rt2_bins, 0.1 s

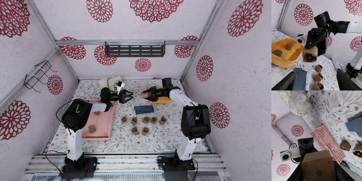R 420 -119 179, 20 88 -44, -58 -26 -77, 46. L 405 -14 192, 4 -100 6, -86 0 52, 71. Camera -52 -41 799, 64 -1 -77, -1 -100 0

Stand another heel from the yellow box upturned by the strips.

0 125 132 128 132 132 126 168 128 127 128 128 128 128 46
